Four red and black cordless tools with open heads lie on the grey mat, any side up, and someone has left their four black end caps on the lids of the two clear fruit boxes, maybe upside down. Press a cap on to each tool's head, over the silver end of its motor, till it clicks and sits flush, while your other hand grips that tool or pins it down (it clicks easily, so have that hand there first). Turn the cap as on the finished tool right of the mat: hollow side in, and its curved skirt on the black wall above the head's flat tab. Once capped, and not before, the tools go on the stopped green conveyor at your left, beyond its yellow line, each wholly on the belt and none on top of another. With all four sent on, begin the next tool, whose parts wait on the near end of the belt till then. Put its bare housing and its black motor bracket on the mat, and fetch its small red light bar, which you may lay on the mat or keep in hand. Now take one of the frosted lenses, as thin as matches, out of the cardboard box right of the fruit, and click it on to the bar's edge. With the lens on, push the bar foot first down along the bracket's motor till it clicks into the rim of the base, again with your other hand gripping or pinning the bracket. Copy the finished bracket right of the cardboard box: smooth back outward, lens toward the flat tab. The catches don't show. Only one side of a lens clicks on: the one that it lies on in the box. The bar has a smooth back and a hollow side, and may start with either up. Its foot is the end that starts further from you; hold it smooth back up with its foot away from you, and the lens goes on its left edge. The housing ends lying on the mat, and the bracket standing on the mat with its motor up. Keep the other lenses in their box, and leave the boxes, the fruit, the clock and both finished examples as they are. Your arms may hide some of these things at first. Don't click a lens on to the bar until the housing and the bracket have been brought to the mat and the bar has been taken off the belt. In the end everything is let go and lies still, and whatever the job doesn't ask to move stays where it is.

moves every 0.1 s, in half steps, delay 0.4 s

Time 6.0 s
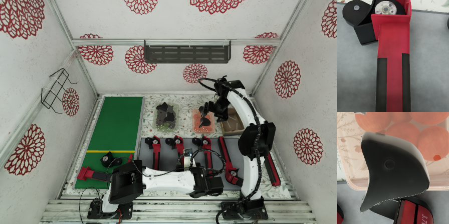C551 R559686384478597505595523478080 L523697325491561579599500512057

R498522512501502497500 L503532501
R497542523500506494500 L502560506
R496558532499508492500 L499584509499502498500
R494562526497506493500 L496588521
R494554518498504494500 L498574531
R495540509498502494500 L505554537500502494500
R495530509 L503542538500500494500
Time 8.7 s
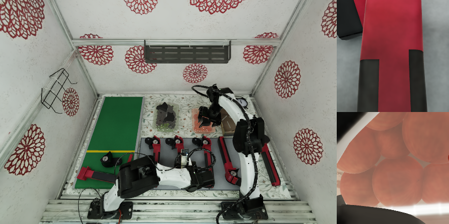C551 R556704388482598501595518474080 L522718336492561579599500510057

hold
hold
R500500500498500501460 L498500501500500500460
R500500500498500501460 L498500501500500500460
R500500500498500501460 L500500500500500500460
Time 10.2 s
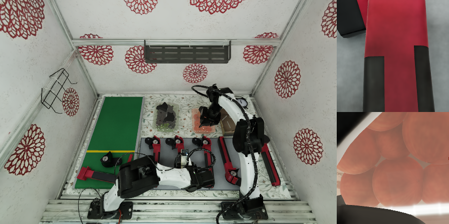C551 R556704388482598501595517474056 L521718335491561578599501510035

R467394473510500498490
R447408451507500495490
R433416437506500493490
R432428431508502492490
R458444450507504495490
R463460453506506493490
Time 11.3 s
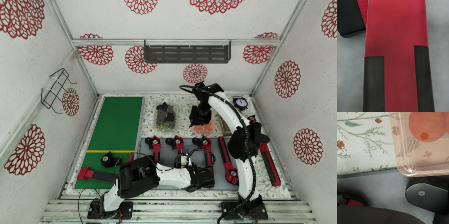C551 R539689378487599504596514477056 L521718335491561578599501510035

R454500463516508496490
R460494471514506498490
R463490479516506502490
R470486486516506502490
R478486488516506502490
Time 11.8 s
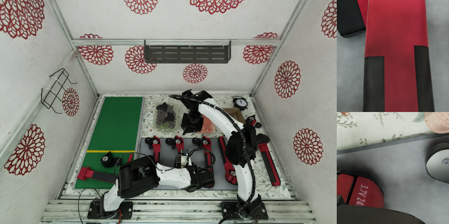C551 R529693368494600503597507476056 L521718335491561578599501510035

R481484491516506502490
R480482489514504503490
R485478491514504503490
R489476494514502503490
R491478493512502504490
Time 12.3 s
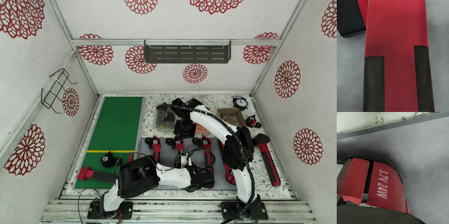C551 R521697363496600505597505476056 L521718335491561578599501510035

R491478493512502504490
R491478493512502504490
R494476496512502504490
R499472498510502504490
R503470501510502504490
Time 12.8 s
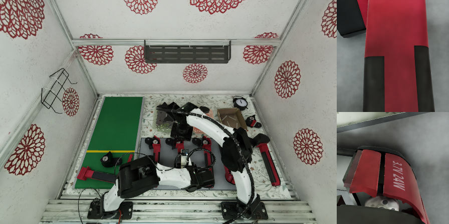C551 R517699360497600507597504475056 L521718335491561578599501510035

R504470500510502502490
R504470500510500502490
R504470500510500502490
R504472498508500503490
R502482499505500502490
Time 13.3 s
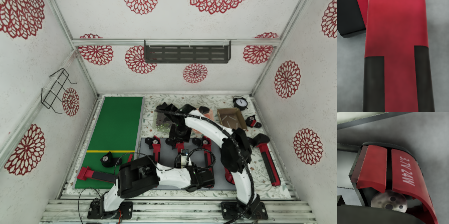C551 R516700359498600508597504475056 L521718335491561578599501510035

R500494500
R500506500
R501508497
R502508499
R500508500
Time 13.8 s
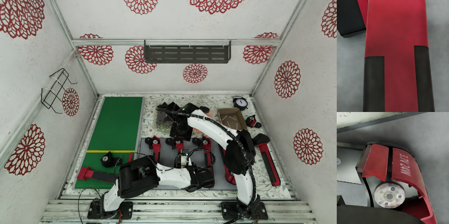C551 R516695359496599512596507475056 L521718335491561578599501510035

R500506500
R500506500
R500506500
R498506501
R500506500
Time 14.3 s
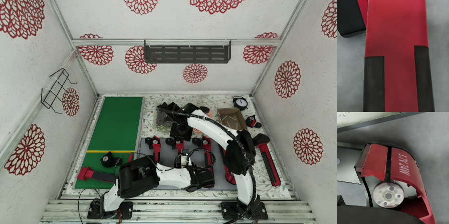C551 R516696359496599512596507475056 L521718335491561578599501510035

R500506500
R500506500
R500506500
R500504500
R500506500
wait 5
R500504500
R500510500
R498516501
R496518502501502502490
R495518504
R496512502
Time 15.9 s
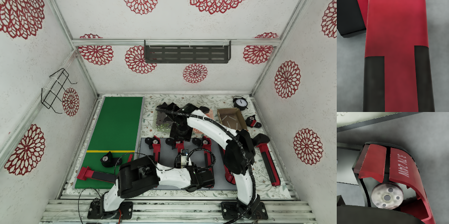C551 R517697359497599511597506474056 L521718335491561578599501510035

R494504502
R494498502
R494496502
R496496502
R496496502
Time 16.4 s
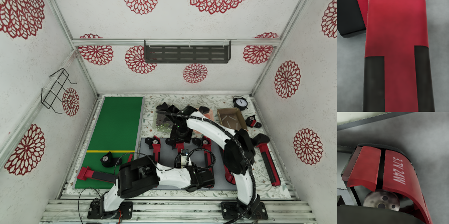C551 R517700359498599511596505474056 L521718335491561578599501510035

R496498502
hold
hold
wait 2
R498506501
R498516501
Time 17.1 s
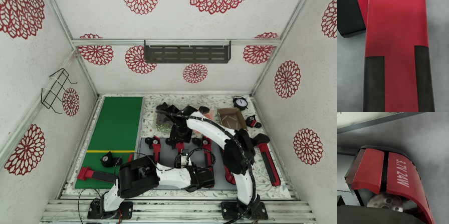C551 R517700359497599511596506474056 L521718335491561578599501510035

R499526503
R500532500
R501524502
R503522501497500499490
R504526498
R506530498495500498490
R507536495492502497490
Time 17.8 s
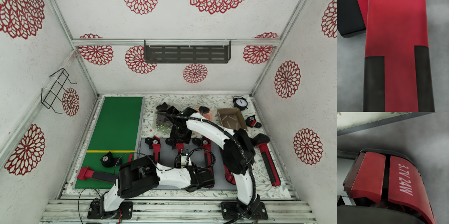C551 R516703360496599512596507474056 L521718335491561578599501510035

R508536494491504495490
R510540492489504494490
R511540491489504494490
R511538491489504494490
R510532492491504495490
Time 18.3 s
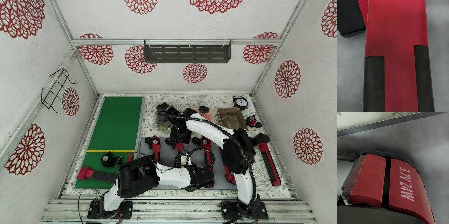C551 R516704360496599512597507475056 L521718335491561578599501510035

R509532490490502496490
R509532490490502496490
R509532490490502496490
R509532490490502496490
R509532490490502496490
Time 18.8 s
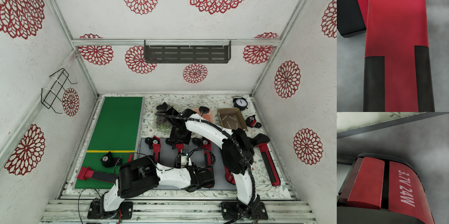C551 R516705360497599512597506474056 L521718335491561578599501510035

R509530490490502496490
R510536487489502494490
R514542486488502492490
R515548485486502493490
R517550484485502491490
R516550482485502491490
R515550483485502491490
R516550482485502491490
R517550484485502491490
R516550482485502491490
R515550483485502491490
R515550483485502491490
R517550484485502491490
R508524492492500497514
R499500498500500500514
R499500498500500500513
hold
R504454498497500503500
R506412493492498506500
R505404496480496515500
R510420494469492519500
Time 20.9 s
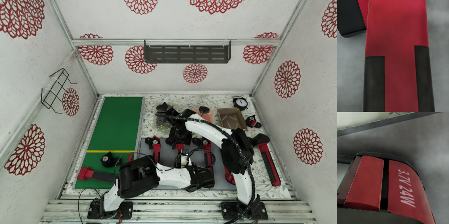C551 R516706359497599512596506474069 L521718335491561578599501510035

R517458493457490522500
R520486485449488523500
R514498477459490515500
R506498474472490510500
R502492473483492507500
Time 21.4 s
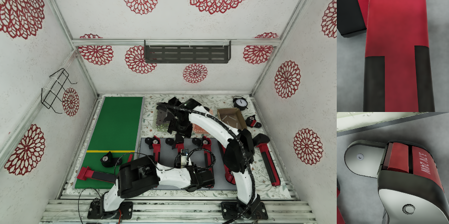C551 R514691362487599508596515474069 L521718335491561578599501510035

R496490480492492506500
R499494487494494502500
R501494491496496502500
R501494493
R498496496
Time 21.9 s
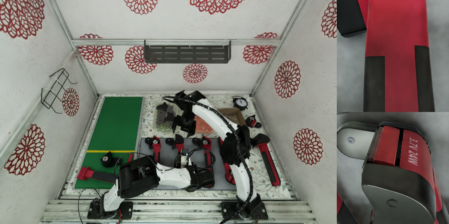C551 R517690362480597490595517473069 L521718335491561578599501510035

hold
hold
hold
hold
hold
